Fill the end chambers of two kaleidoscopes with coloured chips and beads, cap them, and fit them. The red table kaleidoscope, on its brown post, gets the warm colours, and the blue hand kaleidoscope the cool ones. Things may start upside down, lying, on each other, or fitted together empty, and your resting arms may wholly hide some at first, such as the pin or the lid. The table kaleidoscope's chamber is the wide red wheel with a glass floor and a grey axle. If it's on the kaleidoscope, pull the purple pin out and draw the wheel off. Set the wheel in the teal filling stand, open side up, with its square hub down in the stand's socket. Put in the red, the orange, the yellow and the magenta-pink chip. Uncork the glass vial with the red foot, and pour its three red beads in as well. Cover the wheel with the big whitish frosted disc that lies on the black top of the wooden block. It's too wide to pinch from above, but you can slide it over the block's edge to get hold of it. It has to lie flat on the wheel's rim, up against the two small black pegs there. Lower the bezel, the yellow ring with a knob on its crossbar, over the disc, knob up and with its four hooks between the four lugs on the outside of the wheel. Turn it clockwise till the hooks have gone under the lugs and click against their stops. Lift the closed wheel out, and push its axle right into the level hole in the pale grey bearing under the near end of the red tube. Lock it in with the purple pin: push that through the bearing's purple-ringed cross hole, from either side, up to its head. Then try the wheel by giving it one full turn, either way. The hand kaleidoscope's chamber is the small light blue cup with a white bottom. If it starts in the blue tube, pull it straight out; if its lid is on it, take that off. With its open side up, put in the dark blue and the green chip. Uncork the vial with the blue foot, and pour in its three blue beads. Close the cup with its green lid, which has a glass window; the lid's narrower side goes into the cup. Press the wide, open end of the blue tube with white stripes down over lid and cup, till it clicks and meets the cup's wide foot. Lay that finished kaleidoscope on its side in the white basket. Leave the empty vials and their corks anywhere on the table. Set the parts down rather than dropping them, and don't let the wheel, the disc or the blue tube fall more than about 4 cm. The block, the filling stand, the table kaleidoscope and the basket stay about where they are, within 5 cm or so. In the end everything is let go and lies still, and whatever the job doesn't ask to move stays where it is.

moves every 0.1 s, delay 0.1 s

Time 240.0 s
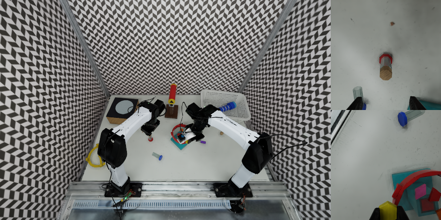C552 R529685341467593483451498587020 L476689355485598511555500583056

R491524542501515501490
R495522520501508501490
R497518510501505501490
R498512506
R498508506
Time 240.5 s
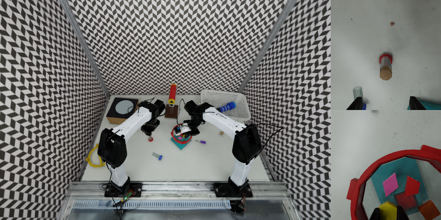C552 R528695349466593486461500592020 L476689355485598511555500583056

R498503507
R498500506
R498499506501501501514
R499499505500501501508
R499499505500501501506
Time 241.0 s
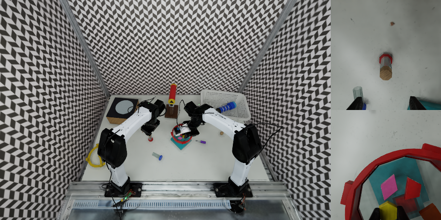C552 R528696350465593487462499592025 L476689355485598511555500583056

R499499504
R498497504
R497496503
R497496503
R498497502
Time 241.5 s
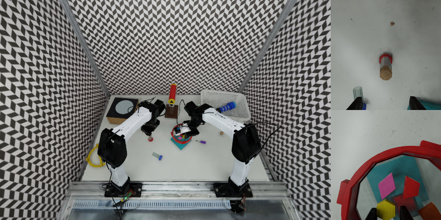C552 R528696351465593487463499593027 L476689355485598511555500583056

R499498500
hold
hold
L501506503501500499500
L502512506502500498500
L500520506
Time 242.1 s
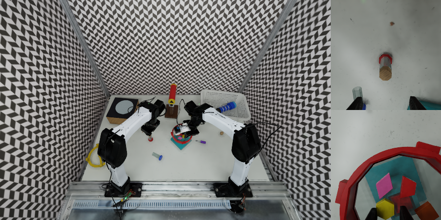C552 R528696351465593487463499593027 L476690355485598511555499584056

L498524506501501499500
L498523505
L499521505
L500518505501502499500
L500515504
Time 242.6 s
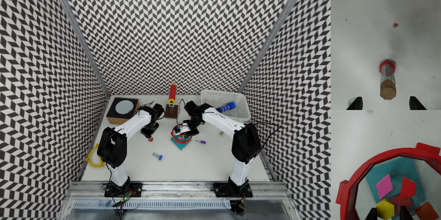C552 R527695351464592487463499593027 L475699355485598510555500584056

L500511504500502499500
L500509503
L501507502
L501506501
L501505500
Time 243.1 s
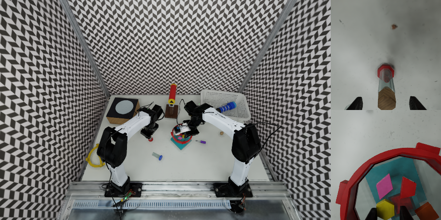C552 R527695351464592487463499593027 L474701356486598512555498583056

L501505500
L501505500
L501504500
L500502499499500501460
L500501499499500501460
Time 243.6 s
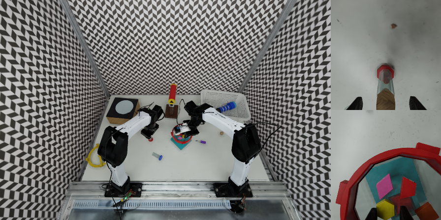C552 R527695351464592487463499593027 L475703356486598511556499583039

L500500500500500501461
L500500500500500500481
L500500500500500500482
L500500500500500500482
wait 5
R501492500500500499500 L499493497499500501490
R503483499500500498500 L497486494497500502490
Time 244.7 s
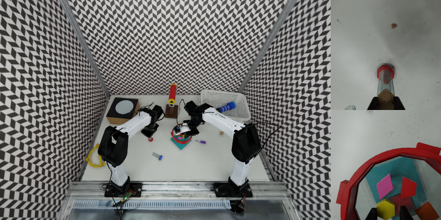C552 R528695351464592487463499593027 L475703356486598511556499583019

R512473510507502498500 L497479493497500502490
R522468520513504499500 L497474494
R544471527519508498500 L484469503500492500490
R559471532525510497500 L470465512502483499490
R563477530526509496500 L452472526505472498490
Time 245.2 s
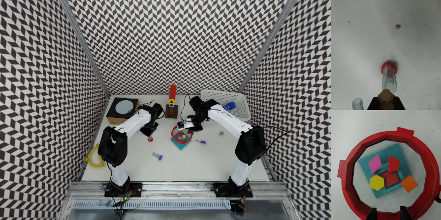C552 R538685358463593501471487595027 L471696357484598507552502585019

R558484528524508495500 L440484533508465497490
R545490525520505495500 L443517526505467498490
R536494522517503495500 L452543520503471499490
R524496517514501496500 L470558512501480499490
R517496512511500497500 L481560507500486500490
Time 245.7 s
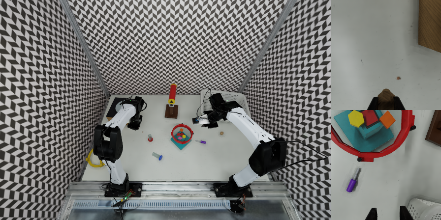C552 R555681364468592522481471594027 L449700365482598504517499599019

R509496509509499497500 L492543507502492499490
R505497507507499498500 L498529508504495499490
R503498505506499498500 L499513508505497499490
R503498504505499498500 L500504507504497499490
R503498504505500498500 L500500506503498499490
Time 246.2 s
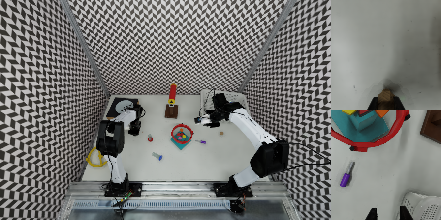C552 R558680366468591526481467592027 L447716365482598500510502599019

R503497504505500498500 L499499504502498499490
R503498503504500498500 L499500503
R502498503503500498500 L499499502
hold
hold
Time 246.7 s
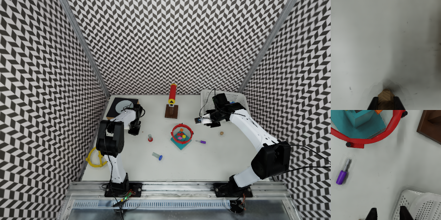C552 R559679367470591530480463591027 L446716366482598501509500600019

hold
R499501499
hold
hold
L500499500501500500530
L500499500501500501530
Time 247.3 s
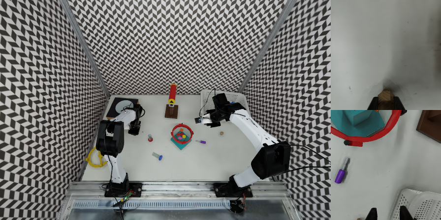C552 R559680367470591530480463591027 L446716366483598501508500600021

L500499500500500501525
hold
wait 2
L501490494498500501500
L503481489495501502500
L506460501503504502500
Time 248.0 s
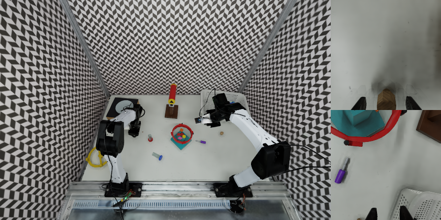C552 R559680367470591530480463591027 L446716365482598500507501600047

L509440517513507502500
L512442517523518503500
L513451511527527505500
L513471500527535508500
L514485501528540509500
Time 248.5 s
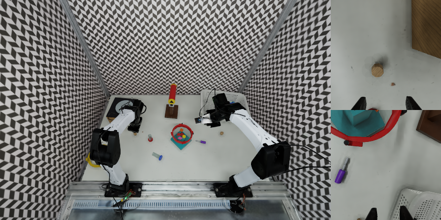C552 R559680367470591530480463591027 L451699365482595524528481594047

L515489505530542510506
L517486510532544509506
L519480513535544509505
L521477514536545508500
L524476511536547507500
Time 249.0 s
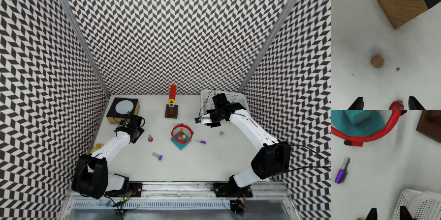C552 R559680367470591530480463591027 L454701357492585553567465566054

L527475510537549507500
L528473508538549508500
L528471506540550508500
L528468504541550509500
L528467501542550509500
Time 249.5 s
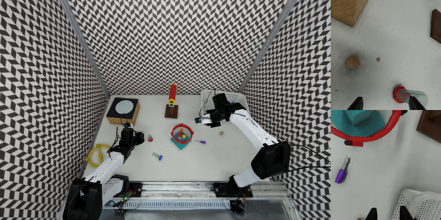C552 R559680367471591530480463591027 L458703353521564573590458511054

L528468498543550510505
L527469495543550510505
L524472496543548512500
L520475496544546513500
L518486497540540512500
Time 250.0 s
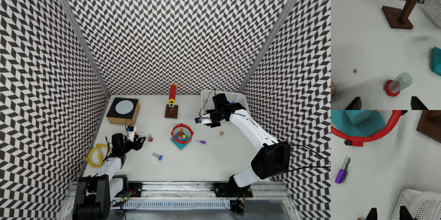C552 R559680367471591530480463591027 L461703351557541571582474449059

L516497496536534511500
L514506495529527508500
L511508495524521505500
L508502498520515504500
L506497499517511503500
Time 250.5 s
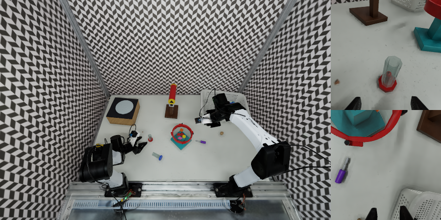C552 R559680367471591530480463591027 L464713349573534559566488426059

L505489501516508502500
L504488501513506501500
L503489500511505500500
L503489500509505500500
L503491500508504500500
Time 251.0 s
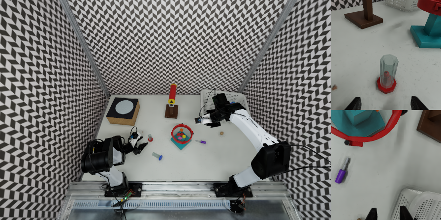C552 R559680367471591530480463591027 L464712349574531559564494423059

L503491500507504500500
L502492500506503500500
L502495499504503500500
L501497499
L500499500
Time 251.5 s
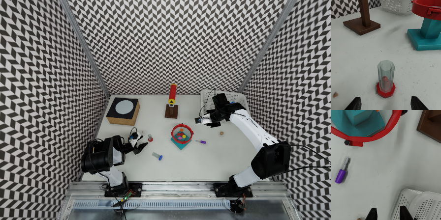C552 R559680367471591530480463591027 L465710349577527558560500420059

hold
hold
hold
L504500507501499501500
L508499513504498501500
L513502516503498501500
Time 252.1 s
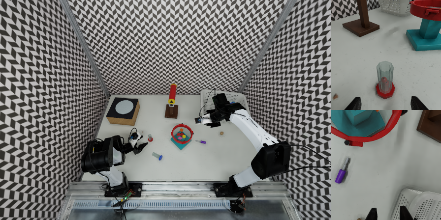C552 R559680367471591530480463591027 L466710350577526558560501420059

L515503519501497500500
L514501520501497500500
L512500521501496500500
L509500518501496500500
L508501515500496499500
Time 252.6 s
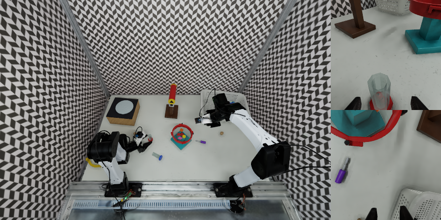C552 R559680367471591530480463591027 L472713353578527556558500419059

L505500513500496499500
L504499511500497500500
L502498510501497500500
L501498508
L500499507
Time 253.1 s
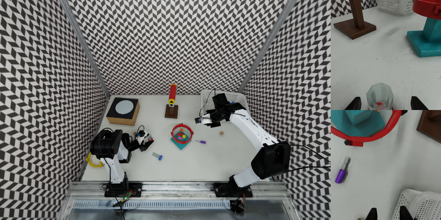C552 R559680367471591530480463591027 L474713355578527557559499419059

L500499506
L500499506
L500499506
L500499505500498500460
L500500503500499500460
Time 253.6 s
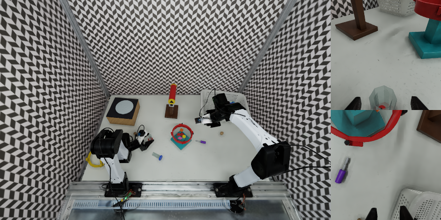C552 R559680367471591530480463591027 L475713356577527558560500420042

L500500501500499500460
L500501500500500500477
L500501500500500500477
L500501500500500500477
hold
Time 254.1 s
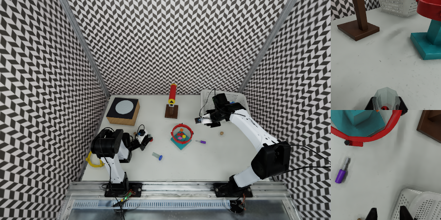C552 R559680367471591530480463591027 L475713357577526559561500421023

hold
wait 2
R496487497507498509500 L500501495494500500490
R492473495514496518500 L500501491488500500490
R497454482523496525500 L501487490487500501490
R504434475532497530500 L502473490489500503490
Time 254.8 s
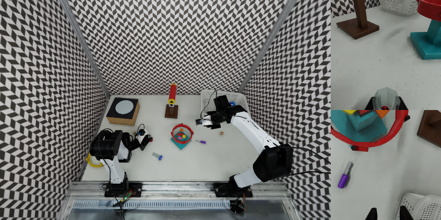C552 R559678363460585534484457589027 L474712355576530557561495421023

R507430473534497529500 L509459494495505508490
R506435475533497527500 L515455495498509513490
R502451483526497522500 L520460494498512519490
R501464486520498518500 L521466491498513522490
R500473492514498513500 L525472490500516528490
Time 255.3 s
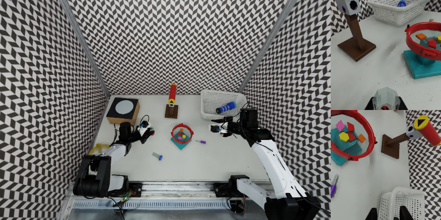C552 R564659351439553559503427569027 L481689358578537551552509415023

R500477496511499510500 L529474492504520533490
R500482500508499506500 L534481493507524537490
R499488501505500504500 L536490495509526540490
R500490501504501502500 L535508494509527542490
R500492501504501502500 L532516493509527543490
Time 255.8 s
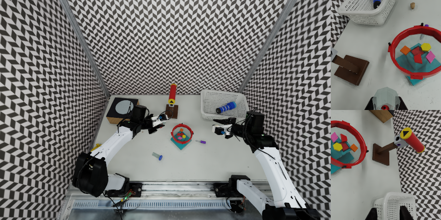C552 R564655350435545561507424564027 L500676360571562534515534407023

R500492501504501501500 L532519495511528542490
R500492501504501501500 L532517497512528541490
R501492502503501501500 L535515502514527535490
R501495501 L536513506515525530490
R501498501 L515519506513516524490
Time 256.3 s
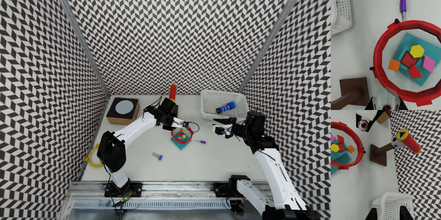C552 R564653350435543563509422562027 L518681361550583524468543416023

L495523505511507521490
L483518502512502520490
L485512503515500520490
L489508502516500519490
L494506500516501518490
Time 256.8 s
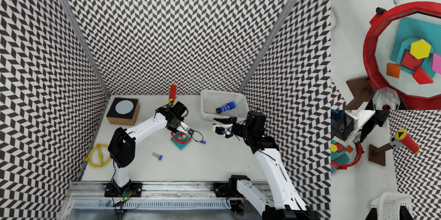C552 R564653350435542563509422562027 L520687363530589533449545426023

L493505502515500516490
L492504504514499515490
L492504504512499513490
L492505504510499512490
L492504503509499511490
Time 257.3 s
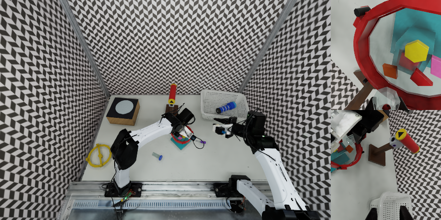C552 R564653350435542563509422562027 L520688362515586549440547436023

L492504503509499510490
L492503502509499510490
L493502502509499511490
L494501502509499511490
L494500501509500511490
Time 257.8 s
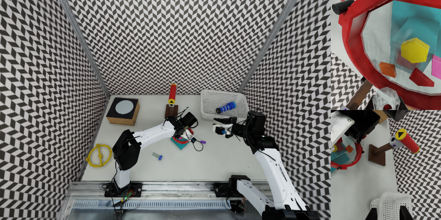C552 R564653350435542563509422562027 L520689362507582556436547440023

L495499501508500510490
L495498501507500509490
L494500501505500507490
L495500501504500506490
L495500501503500505490
